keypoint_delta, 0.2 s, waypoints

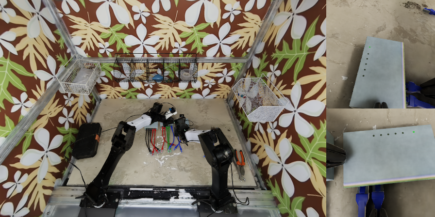R 113 864 536, 3 77 64, 100 -1 -3, 6. L 72 849 598, 87 49 7, 16 -14 -98, 0. Camera 886, -1 76 65, 100 2 0

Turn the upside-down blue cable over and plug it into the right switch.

R506483510485479519474481522 L496523495493512498491514497
